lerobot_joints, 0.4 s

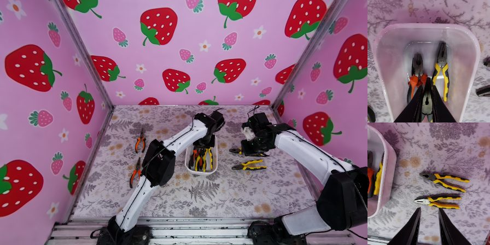R joints 12 90 68 -54 1 2, 328 -240 121, 26 5 -96, 16 -99 0, 37. L joints -44 141 131 -72 -6 -36, 381 -35 77, 16 -2 -99, -13 -99 0, 17. Camera -49 63 797, 64 0 -77, -1 -100 -1
{"right_j1.pos": 12.1, "right_j2.pos": 90.2, "right_j3.pos": 67.6, "right_j4.pos": -53.6, "right_j5.pos": 0.8, "right_j6.pos": 1.7, "right_grip.pos": 39, "left_j1.pos": -43.8, "left_j2.pos": 140.8, "left_j3.pos": 131.4, "left_j4.pos": -71.9, "left_j5.pos": -5.6, "left_j6.pos": -36.1, "left_grip.pos": 18}

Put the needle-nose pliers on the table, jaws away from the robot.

{"right_j1.pos": 12.1, "right_j2.pos": 90.2, "right_j3.pos": 67.6, "right_j4.pos": -53.6, "right_j5.pos": 0.8, "right_j6.pos": 1.7, "right_grip.pos": 40, "left_j1.pos": -45.2, "left_j2.pos": 125.8, "left_j3.pos": 120.1, "left_j4.pos": -69.1, "left_j5.pos": -14.0, "left_j6.pos": -42.9, "left_grip.pos": 0}
